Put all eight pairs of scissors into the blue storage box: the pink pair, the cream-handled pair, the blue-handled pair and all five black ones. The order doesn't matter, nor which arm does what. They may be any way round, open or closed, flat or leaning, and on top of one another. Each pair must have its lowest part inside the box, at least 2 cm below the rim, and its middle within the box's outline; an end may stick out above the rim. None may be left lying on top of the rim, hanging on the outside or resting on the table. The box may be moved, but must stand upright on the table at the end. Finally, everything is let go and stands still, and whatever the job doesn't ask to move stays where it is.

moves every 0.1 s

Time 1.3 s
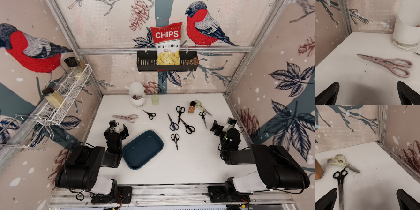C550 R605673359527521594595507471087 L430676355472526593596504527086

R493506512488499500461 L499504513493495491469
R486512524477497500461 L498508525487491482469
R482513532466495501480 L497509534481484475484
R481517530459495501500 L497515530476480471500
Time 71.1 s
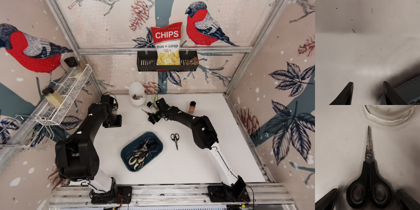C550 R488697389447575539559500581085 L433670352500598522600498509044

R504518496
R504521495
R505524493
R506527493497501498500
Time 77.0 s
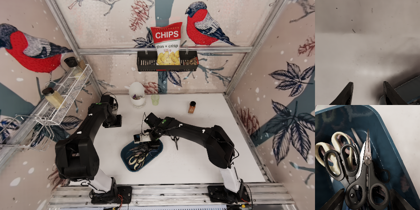C550 R480682325447584487472498596063 L433670352500598522600498509044

R500517498496500498490
R501511498497500498490
R500504499
hold
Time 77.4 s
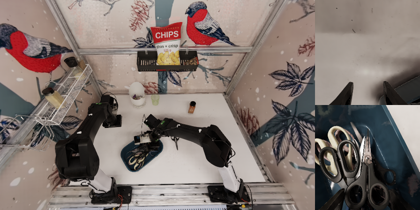C550 R480687324449585484472501596063 L433670352500598522600498509044

R500498500
hold
hold
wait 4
R499498500
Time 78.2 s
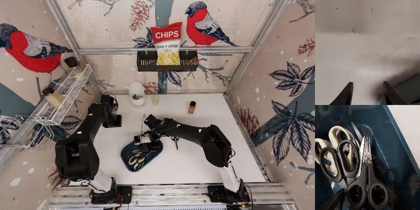C550 R480687324449585484472502596063 L433670352500598522600498509044

R499498500
R499498501
R499498501
R499498501
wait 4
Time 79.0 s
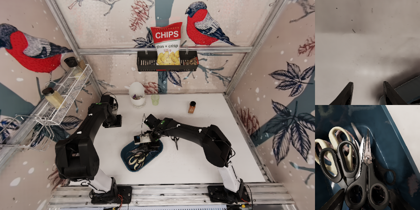C550 R480687324449585484472501596063 L433670352500598522600498509044

R500499500500500500515
R500499500500500500515
R503482500499503498513
R507466500497507496500
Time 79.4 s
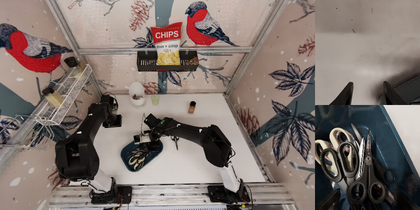C550 R480685324449585484473502596076 L433670352500598522600498509044

R519456502492517491500
R532453502489526486500
R546461501487534482465
R553468502486538480465
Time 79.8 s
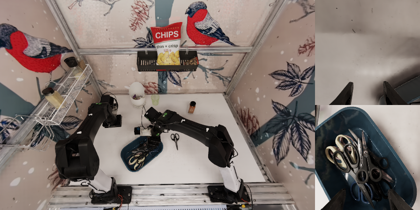C550 R486673325455588485495515599051 L433670352500598522600498509044

R556478502487540480481
R555485503488541480500
R554492503490541480500
R554496501491542480500
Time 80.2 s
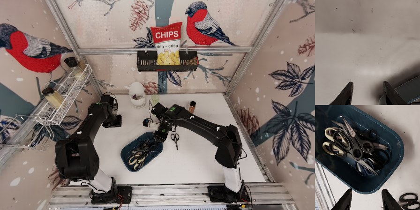C550 R500669327466593489536524590042 L433670352500598522600498509044

R554502500492542480500
R553505501494543480500
R552508502496543481500
R552511503498543481500
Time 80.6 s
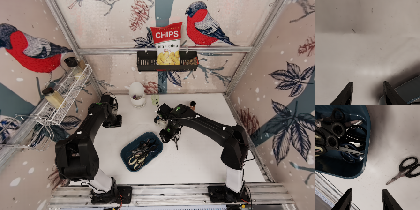C550 R513672328479597491572521566042 L433670352500598522600498509044

R550517503500544482500
R548523505501544483500
R541533505504542484500
R533541508506541486500
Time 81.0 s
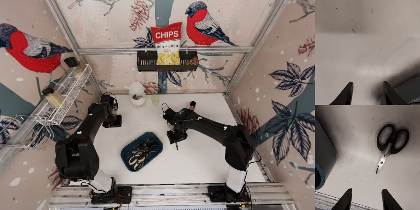C550 R526681327494599492595508530042 L433670352500598522600498509044

R522539508507529490500
R514535509508519494500
R508522510507510497500
R506514508506505497500
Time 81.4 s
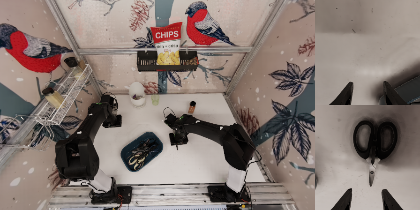C550 R529690328497600496599504513042 L433670352500598522600498509044

R506507506504503497500
R508506503503502496500
R510507501502502495500
R510507500502501495500
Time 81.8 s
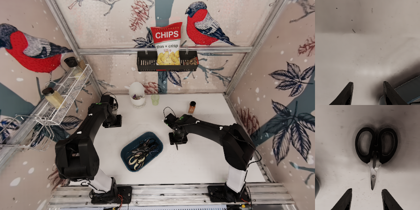C550 R528691329496600499599504511042 L433670352500598522600498509044

R509505500501501495500
R506503500501500497500
R503501500
R502501499
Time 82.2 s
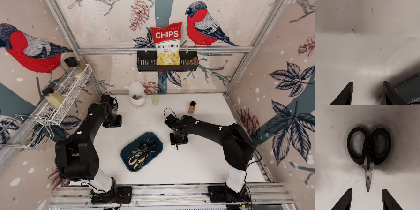C550 R530692329499600500599501511042 L433670352500598522600498509044

hold
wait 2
R500503500
R500506500
R500508501
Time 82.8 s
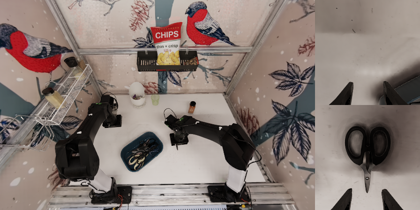C550 R530692329500600500599500511042 L433670352500598522600498509044

R499510501500501500500
R499511502
R499512502
R499512503
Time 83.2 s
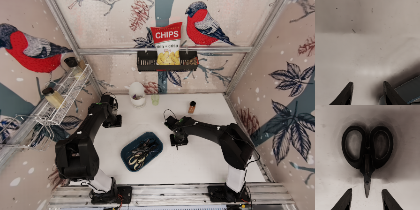C550 R531695329500600500599500510042 L433670352500598522600498509044

R499509503
R499509502
R499509501
R500511501
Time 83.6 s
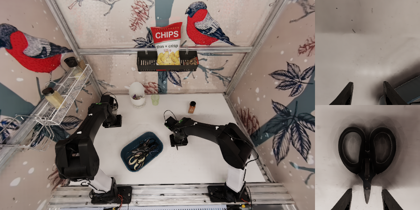C550 R531698329500600500599500510042 L433670352500598522600498509044

R499512501
R499512501
R500500500
R500500500
R500499500
hold
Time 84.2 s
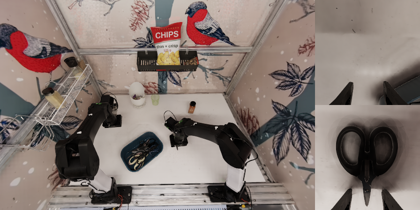C550 R531698329500600500599500510042 L433670352500598522600498509044

R499499501501500501460
R499499501501500501460
R499500501500500501482
R500499501500500500492
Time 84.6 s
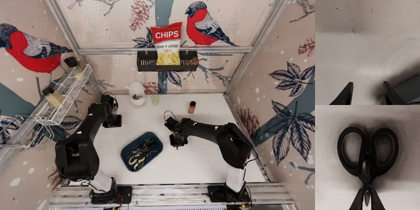C550 R530698330500600500599500510010 L433670352500598522600498509044

R500500501500500500492
R500499501500500500492
R500499501
R500500501
R500500501
R500499501
R494479499501498501492
R489459498502495502492
R470438494504488504492
R454424489505482505492
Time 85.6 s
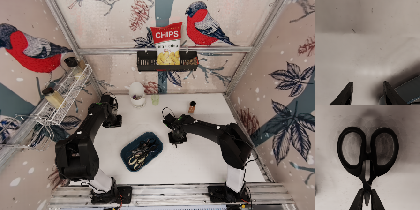C550 R528692331499600500599501511010 L433670352500598522600498509044

R439422481506476506492
R436429475504473504492
R439449473502475501492
R443468473499477497492
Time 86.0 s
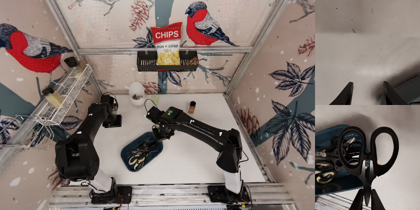C550 R503665327486599510593510536010 L433670352500598522600498509044

R462507476496483492492
R479535481495488491492
R498557487494493488492
R501564492494496489492
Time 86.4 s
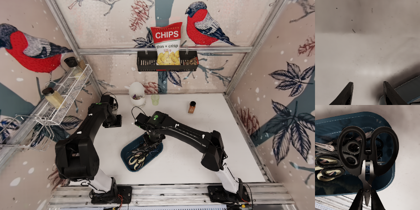C550 R493671322493600504587505548010 L433670352500598522600498509044

R498556497496497493492
R494544500498497496492
R493524501
R493511501
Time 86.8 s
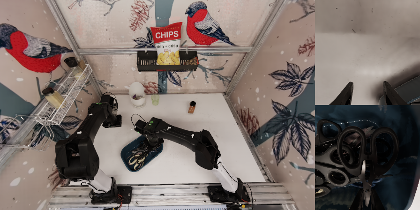C550 R494686321501600499587500549010 L433670352500598522600498509044

R495505499
R497504498
R498504498
R498504498
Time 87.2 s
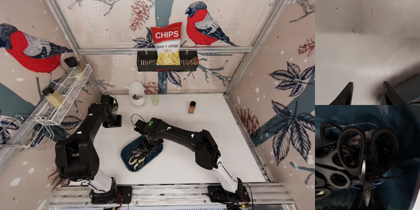C550 R493687322499600500587500550010 L433670352500598522600498509044

R499503498
R499502498
R499502498
R499501498
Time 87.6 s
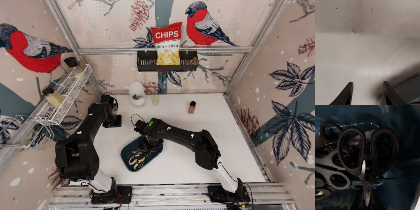C550 R493687322499600500586501551010 L433670352500598522600498509044

R499501498
hold
hold
hold
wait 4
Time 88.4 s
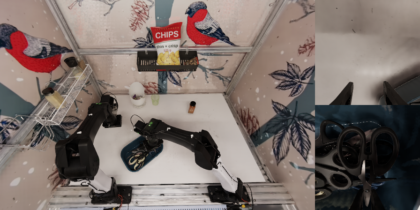C550 R493687321500600500586500551010 L433670352500598522600498509044

R500499500500501500521
R500499500500501500521
R500481500500501500516
R500464500
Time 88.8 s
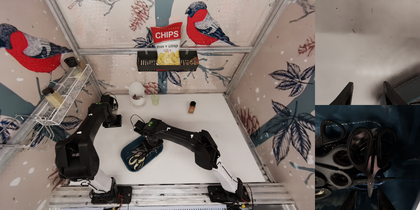C550 R493686321500600500586500551029 L433670352500598522600498509044

R510446507502504502500
R523438512503507503500
R548450522504514505500
R563453535507519509500
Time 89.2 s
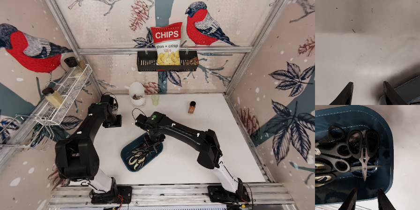C550 R495677323499600501588501548029 L433670352500598522600498509044

R566463541510521513500
R554474544512519515500
R531493534511513514500
R514506524509507511500
